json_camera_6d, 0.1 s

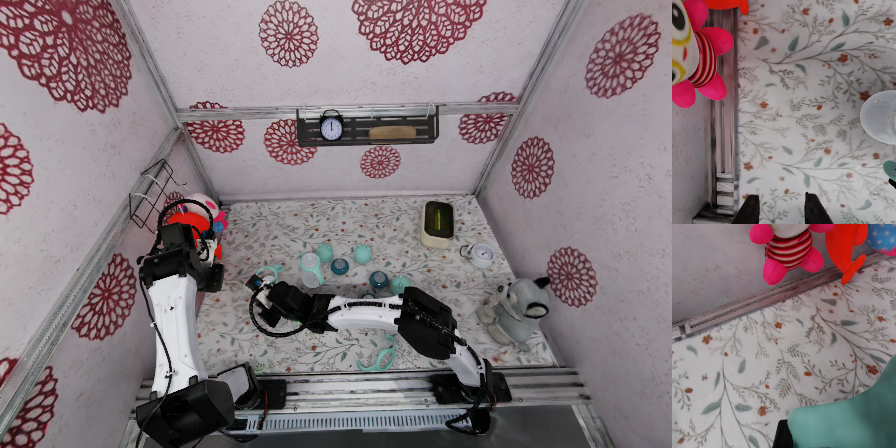R -227 224 807, -80 3 60, 43 -68 60, 9. L -336 150 740, -14 29 95, 99 7 12, 28. Camera 895, -2 -64 -76
{"right": {"position": [-0.227, 0.224, 0.807], "rotation": [-0.422, -0.735, -0.530, 0.426, -0.677, 0.600], "gripper": 0.009}, "left": {"position": [-0.336, 0.150, 0.740], "rotation": [0.029, -0.953, 0.301, 0.990, 0.069, 0.124], "gripper": 0.028}}

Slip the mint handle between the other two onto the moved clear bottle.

{"right": {"position": [-0.224, 0.257, 0.844], "rotation": [-0.465, -0.722, -0.513, 0.413, -0.689, 0.595], "gripper": 0.000}, "left": {"position": [-0.336, 0.149, 0.740], "rotation": [0.028, -0.954, 0.300, 0.990, 0.068, 0.125], "gripper": 0.028}}
